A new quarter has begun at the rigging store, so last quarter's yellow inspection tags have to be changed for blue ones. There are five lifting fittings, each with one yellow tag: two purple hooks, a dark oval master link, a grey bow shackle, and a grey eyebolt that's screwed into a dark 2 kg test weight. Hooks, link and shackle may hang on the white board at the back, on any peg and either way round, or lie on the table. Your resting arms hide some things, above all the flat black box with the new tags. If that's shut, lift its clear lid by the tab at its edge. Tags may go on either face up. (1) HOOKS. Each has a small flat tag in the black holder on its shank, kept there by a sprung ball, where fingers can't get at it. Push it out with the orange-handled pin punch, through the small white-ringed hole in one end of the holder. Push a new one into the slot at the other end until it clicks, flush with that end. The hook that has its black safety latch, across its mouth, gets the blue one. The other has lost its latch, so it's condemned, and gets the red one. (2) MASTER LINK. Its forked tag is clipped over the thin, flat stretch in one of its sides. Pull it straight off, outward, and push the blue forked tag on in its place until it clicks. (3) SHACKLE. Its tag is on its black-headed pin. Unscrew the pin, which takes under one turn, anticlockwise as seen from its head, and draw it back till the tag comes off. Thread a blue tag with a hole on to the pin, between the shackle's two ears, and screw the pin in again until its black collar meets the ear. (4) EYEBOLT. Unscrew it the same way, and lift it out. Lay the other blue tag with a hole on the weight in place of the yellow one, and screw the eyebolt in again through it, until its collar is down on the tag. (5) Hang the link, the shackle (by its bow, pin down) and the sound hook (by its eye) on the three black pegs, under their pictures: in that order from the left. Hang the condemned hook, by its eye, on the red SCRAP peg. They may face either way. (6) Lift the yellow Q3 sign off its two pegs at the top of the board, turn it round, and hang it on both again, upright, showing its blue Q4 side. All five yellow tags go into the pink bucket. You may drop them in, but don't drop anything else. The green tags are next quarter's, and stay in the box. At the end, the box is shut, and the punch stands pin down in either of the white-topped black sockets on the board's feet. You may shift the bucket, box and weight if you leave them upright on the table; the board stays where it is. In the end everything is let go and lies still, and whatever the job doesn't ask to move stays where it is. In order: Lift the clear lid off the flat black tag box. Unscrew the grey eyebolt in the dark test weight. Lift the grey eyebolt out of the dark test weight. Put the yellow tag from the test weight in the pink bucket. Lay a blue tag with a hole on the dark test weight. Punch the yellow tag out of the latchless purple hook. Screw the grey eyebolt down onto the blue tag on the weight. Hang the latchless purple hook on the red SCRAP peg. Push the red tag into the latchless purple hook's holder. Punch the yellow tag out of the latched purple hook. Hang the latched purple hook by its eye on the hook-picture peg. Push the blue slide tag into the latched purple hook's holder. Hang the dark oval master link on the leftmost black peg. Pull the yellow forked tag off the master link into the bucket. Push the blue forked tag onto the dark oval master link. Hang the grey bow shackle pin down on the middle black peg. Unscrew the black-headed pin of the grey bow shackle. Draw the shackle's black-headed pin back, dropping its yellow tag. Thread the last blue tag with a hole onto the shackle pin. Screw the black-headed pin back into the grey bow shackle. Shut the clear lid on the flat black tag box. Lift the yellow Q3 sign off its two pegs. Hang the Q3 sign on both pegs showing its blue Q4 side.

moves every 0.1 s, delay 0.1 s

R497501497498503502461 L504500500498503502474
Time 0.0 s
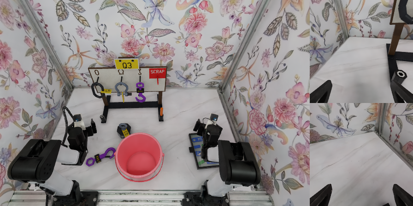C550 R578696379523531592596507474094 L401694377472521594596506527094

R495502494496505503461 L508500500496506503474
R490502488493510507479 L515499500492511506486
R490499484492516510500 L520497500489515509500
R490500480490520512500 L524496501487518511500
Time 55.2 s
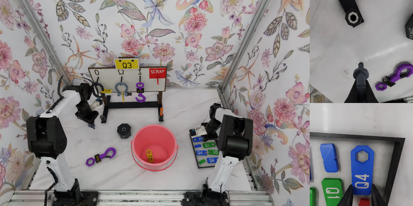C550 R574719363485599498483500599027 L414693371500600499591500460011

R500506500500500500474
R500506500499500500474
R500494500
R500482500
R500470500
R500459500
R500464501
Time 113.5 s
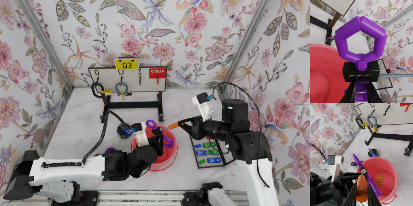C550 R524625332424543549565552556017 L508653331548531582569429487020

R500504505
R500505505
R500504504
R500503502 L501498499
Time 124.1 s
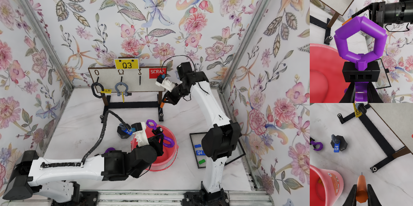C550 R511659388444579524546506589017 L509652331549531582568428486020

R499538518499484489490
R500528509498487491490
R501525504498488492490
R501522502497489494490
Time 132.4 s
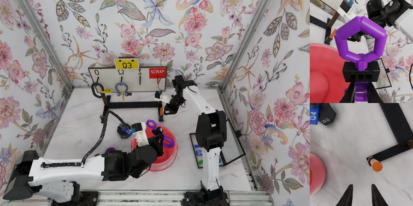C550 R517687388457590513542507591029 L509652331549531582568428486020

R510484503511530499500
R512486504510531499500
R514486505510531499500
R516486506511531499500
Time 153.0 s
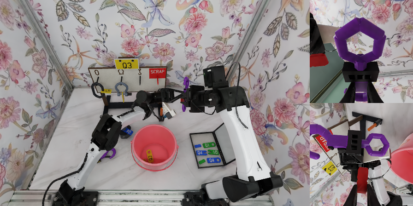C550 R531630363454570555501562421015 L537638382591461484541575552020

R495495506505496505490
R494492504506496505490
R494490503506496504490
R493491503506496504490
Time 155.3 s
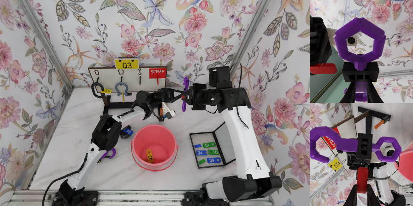C550 R533630367448563557498566425015 L537638382591461484541575552020

R497504506
R497504505
R498504505
R498504505
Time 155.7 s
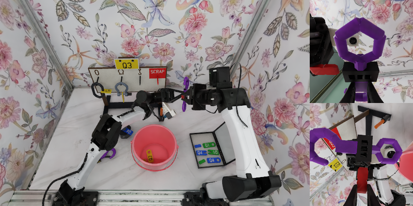C550 R532630368447563556498566425015 L537638382591461484541575552020

R499504504
R499502503
hold
hold
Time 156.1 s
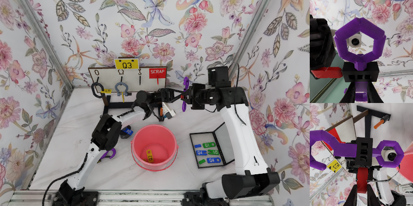C550 R532632369446564555499565424015 L537638382591461484541575552020

hold
R501501501
R502502502
R503504503
R503507504
R502507503
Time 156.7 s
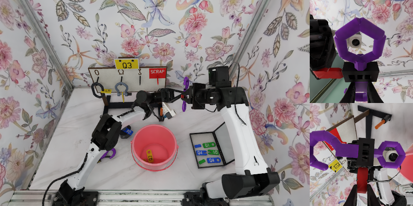C550 R532632370446563556498566424015 L537638382591461484541575552020

R501505502
R501503501
R501503500
R501503500
R501503500
R501503500
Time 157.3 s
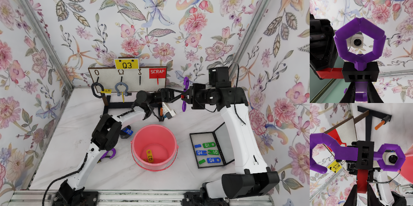C550 R533633370446563556498565424015 L537639382591461484541575552020

R500502500
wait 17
R502504502
R504506504
R505509506500501499490
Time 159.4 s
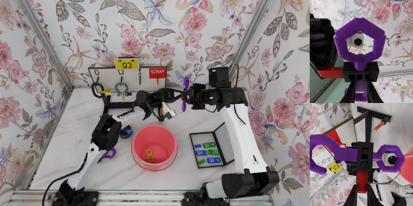C550 R533634370446563556498565424015 L537639382591462484541575552020

R505509506
R504507504
R503504502
R502502501
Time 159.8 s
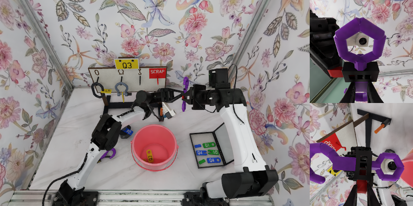C550 R534636372447563556498565424015 L537638382591461484541575552020

hold
R501501500499500500524
R501501500499500500524
R501501500499500500519
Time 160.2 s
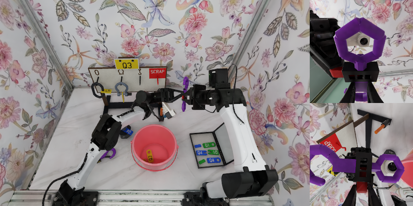C550 R534636372447564556498565424038 L537638382591461484541574553020

hold
R501499498
R500498499
R496493495
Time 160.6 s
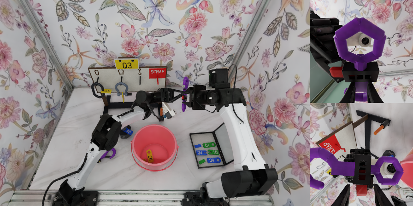C550 R535637372447564556498565424038 L537638382591461484541574553020

R493489492
R491486492500498504500
R491483493500498507500
R489484495499497513500
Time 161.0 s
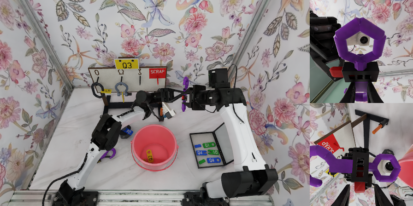C550 R534636371446564554498564423038 L537638382591461484541575552020

R487486495498496517500
R489488497498497515500
R492490499500498510500
R494491499501498506500
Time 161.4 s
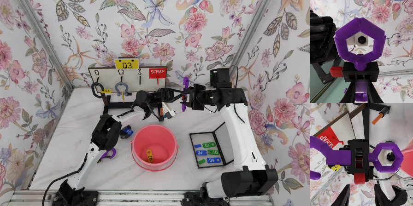C550 R531634370438560551493561421038 L537639382591461484541575552020

R496492500502499504500
R497493500502500504500
R497494501502500503462
R498495501501500502462
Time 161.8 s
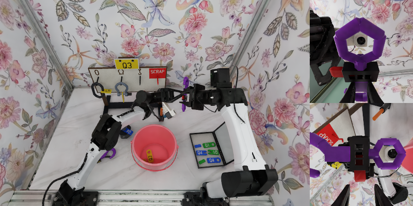C550 R530634370436558550492561421016 L537639382591461484541575552020

R499495500501500502484
R499496499
R500496499
R500497499
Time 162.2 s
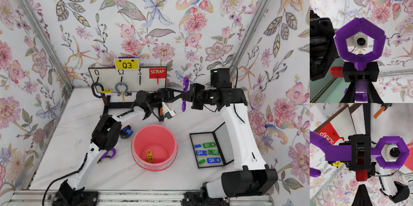C550 R530633370435557551491561421000 L537639382591461484541575552020

R500498499
R500498499
R501498499
R500498499
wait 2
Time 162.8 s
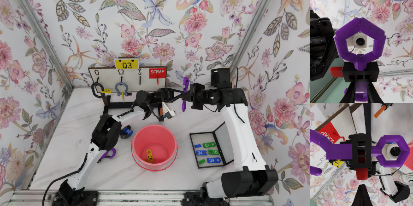C550 R530632370435556551491561421000 L537639382591461484541575552020

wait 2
R501501501
R502503503
R503505504
R503507505
R505512507 L500494496502500499490
R507517509499501498500 L499489492503501497490
R509521510498501497500 L498484490505501496490
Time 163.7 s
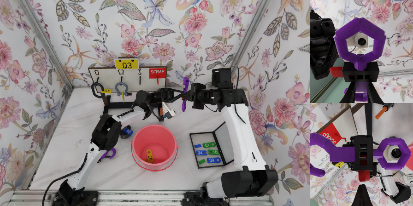C550 R532633371436556552490561422000 L537638382591461484541575552020

R509522511497502496500 L496479488506501495490
R512526513496503495500 L495474485508501494490
R514531515495504494500 L494470483509501492490
R513530514495504494500 L494470483509501492490
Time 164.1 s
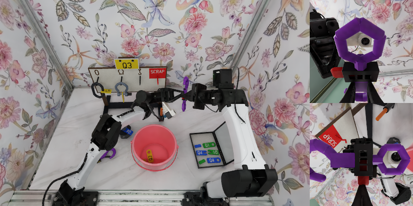C550 R533634372435555553489562422000 L537638382591461484541575552020

R513532515494504494500 L492466481510502492490
R511533514494503494500 L492464479510502491490
R511535515493503494500 L492463478511502491490
R510535514492503494500 L492463478511502491490
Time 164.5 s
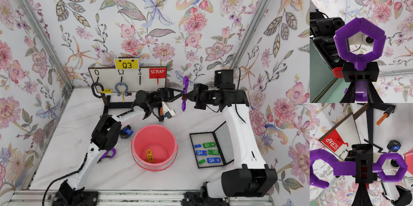C550 R535635373437556554489562423000 L536637382590460484542574553020

R509535513492503494500 L491462476511502491490
R510536513492504493500 L491459475512502490490
R512538514491505493500 L490457473512502489490
R513539514491505492500 L489454472513502489490
R512539514491505492500 L489454472513502489490
R512539514491505492500 L489455472513502489490
R513539514491505493500 L489454472513502489490
R513539514491505493500 L489455472513502489490
R512539514491505493500 L489454472513503489490
R512539513490505492500 L489454471513503488490
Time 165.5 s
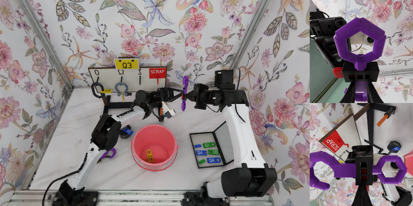C550 R535635373437555554489563423000 L536637382591461484541574553020

R513539513490505492500 L489455471513503489490
R513539513490505492500 L490455471513503489490
R513539513490505492500 L490456472513503489490
R513539513490505492500 L490456472513503489490
R513539513490505492500 L490456472513503489490
R515542514489506491500 L488451469514503487490
R517545515488507491500 L486447466516503486490
R517545515488507491500 L487447466516503486490
R519547515488508490500 L485443464517503485490
R520549516487509489500 L484440462518503485490
R520549516487509489500 L484441462518503485490
R520549516487509489500 L484441462517503485490
R522551517487509489500 L483439461518503484490
R522552517486509489500 L484440461518503484490
R522552517486509489500 L484440461518503484490
R522552517486509489500 L484441461518503484490
R522551516487509489500 L484441461518503484490
R522551516486509489500 L484441461518503484490
R522552516486509489500 L484441461518503484490
R522552517486509489500 L484441461518503484490
R522551516486509489500 L484441461518503484490
R522552516486509489500 L484441461518503484490
R522551516486509489500 L484441461518503484490
R522551516486509489500 L484441461518503484490
R522552516486509489500 L484441461518503484490
R522551516487509489500 L484441461518503484490
R500500500500500500500 L500500500500500500490
R500500500
R501503501 L500498498
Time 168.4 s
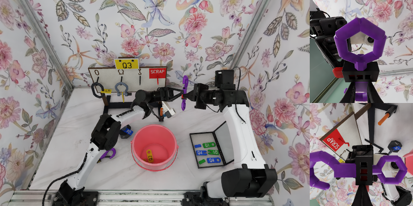C550 R535634373436554555489564424000 L536636382590460484542573554020

R503506503
R503510504497502498500 L501504500
R504512505496502498500 L502506501
R504512505496502498500 L502507501
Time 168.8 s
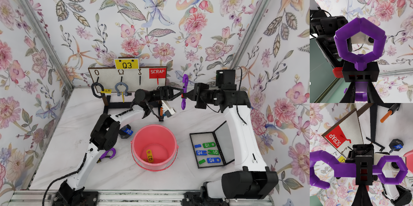C550 R534632372435552555489566425000 L536634381590460483542572555020

R503512505496502498500 L502507501
R506510503496502498500 L502507501
R510509502496502499500 L502507501
R516507499497502499500 L502506501
R523505497497502498500 L501506501
R521500493499499498500 L501507503
R516492489502496499500 L501511508497499503490
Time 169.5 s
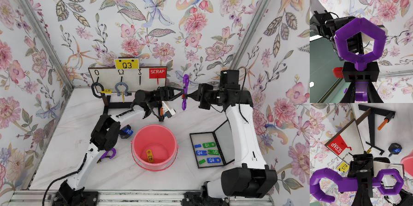C550 R542636374440557556486562422000 L536632378589458481545569556020

R508489488510493497540 L500512511496499503490
R501490489515491496540 L501512510496499503490
R495493490521490494540 L501512510496499503490
R493491491526489493540 L501511509496499503490
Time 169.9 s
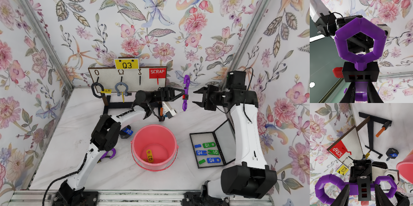C550 R546638372441557558491566425046 L537633378589458481545570556020

R494487495531489491536 L500510508497499503490
R495483498534489490517 L500509507498499502490
R495483500535489490500 L500508505
R495484501535489490500 L500507503
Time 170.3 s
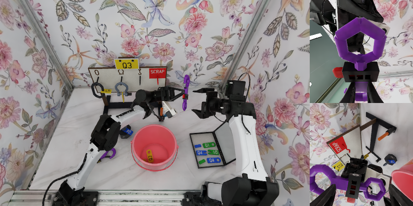C550 R546640370442549565502580441082 L536634380590459482543572555020

R495483501535489490500 L501506501
R495482500535489489500 L501506501
R495481499536489489500 L501506501
R494480498536489488500 L501506501
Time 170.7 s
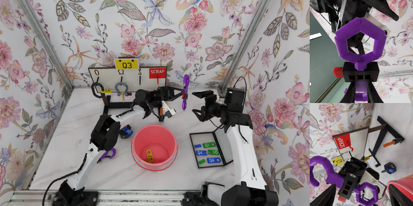C550 R546642371442539572513591461082 L536634380590459483543572555020

R494480498536489488500 L501506501
R494479498536489488500 L501506501
R494480497537489488500 L501506501
R494480495537489487500 L501505500
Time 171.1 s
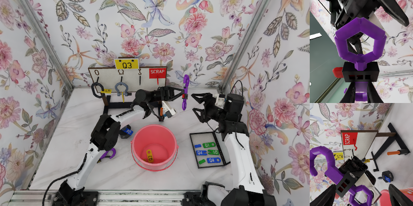C550 R547643372441526576523596485082 L536634380590460483543572554020

R493479494537489487500 L501502500
R493477493537489487500 L500500499
R493478493538489486500 L500498499
R493479492538489486500 L500498499
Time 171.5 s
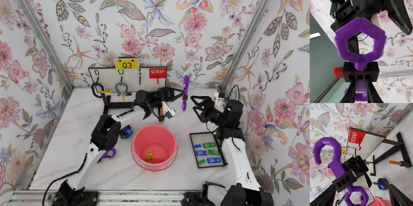C550 R547644373438513577533594510082 L537636380590460483542573554020

R493481491537489486500 L500498499
R493484492536489486500 L500498499
R493485492532490487500 L500498499
R493485491528491489500 L500498499
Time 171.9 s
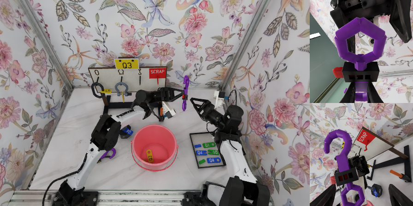C550 R546644373433500575540584536082 L537636380590460483542573554020

R493484490522493491500 L500498499
R494485489516495493500 L500498499
R494488490511496495500 L500498499
R495492491508496496500 L500498499
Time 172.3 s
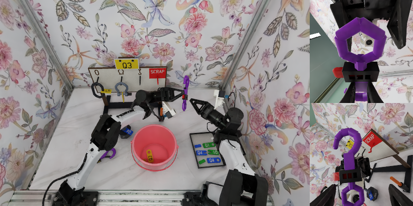C550 R546641373431494572543577547082 L537635380590460483542573554020

R495493491507496497500
R495494491506496497500 L500498499
R496495493505497497500
R497496495504498498500
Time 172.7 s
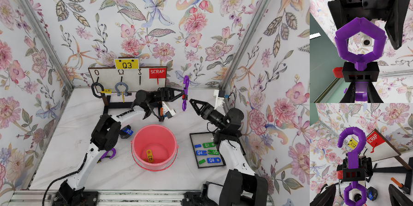C550 R545640371429493570543574551082 L537635380590460483542573554020

R498496496
R499497498
hold
hold
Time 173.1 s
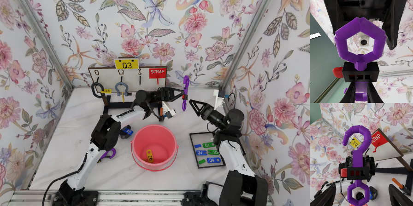C550 R544639370428491569543572554082 L537635380590460483543572554020

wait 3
R496499501
R492497502499499499500
R486495505499498497500
R483492507499499497500
R488490508
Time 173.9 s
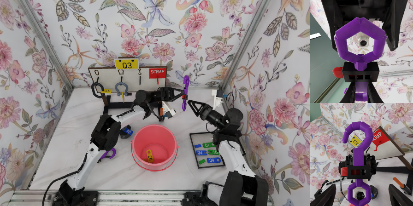C550 R541639370426493567543571555082 L537635380590460483543572554020

R491493510
R493495511499502499500
R493495510
R494496511
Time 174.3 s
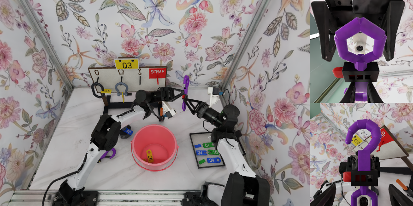C550 R538637371426493567544570556082 L537635380590460483543572554020

R495498513
R494499514
R495499512
R495498511
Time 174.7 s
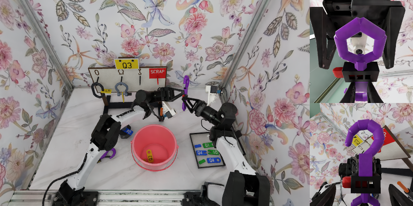C550 R536637373426494567544570556082 L537635380590460483543572554020

R495497511
R496497510
R498497509
R499498507
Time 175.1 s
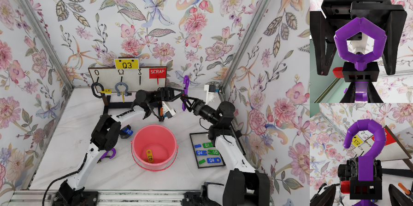C550 R535637374426494567545570556082 L537635380590460483543572554020

R499498507
R499498506499501500460
R499498506499500500460
R499499505499500500471
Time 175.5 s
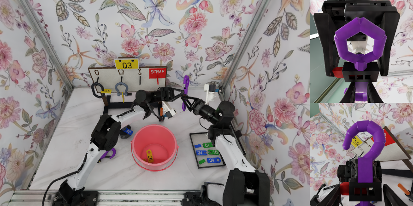C550 R536637376427494568545571554044 L536635380590459483543572555020

R499498502500500500492 L500502501
R499498501500500500492 L500502501
R499498500500500500492 L501502500
L501502500
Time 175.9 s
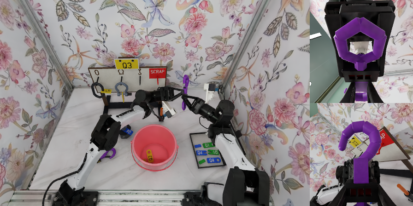C550 R535637376427495568545571554044 L536635381590459483543572555020

L501502500
L500502500
L500502500
L501502500
L501502500
L501502500
L500502500
L500502500
L500502500
L501502500
L501502500
L501502500
hold
L500502500
L500502500
L500502500
L501502500
L501502500
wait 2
R500499500501500500527
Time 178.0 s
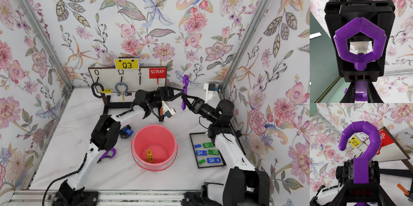C550 R535637376427495568545571554044 L536635381590459483543572555020

R500499500501500500527
R500500500501500500518
R502503500 L498494501500499497490
R502504500 L497492501500499497490
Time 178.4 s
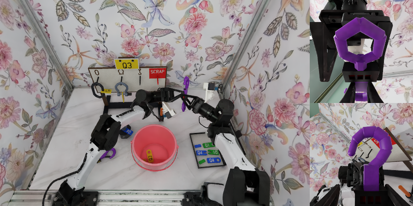C550 R534636376426494567545570555069 L537637381591462482541573554020

R502504500 L497492501500499497490
R511505493 L497493501499499497490
R517506488 L498493500499499497490
R520507483 L498494501
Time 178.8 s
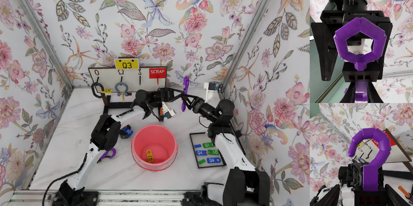C550 R537635376428493569546569555069 L536636381591461482542573555020

R512507485497499501500 L499495501
R508509486496497501500 L499497501
R507510488496497501500 L500498501
R508512489495498501500
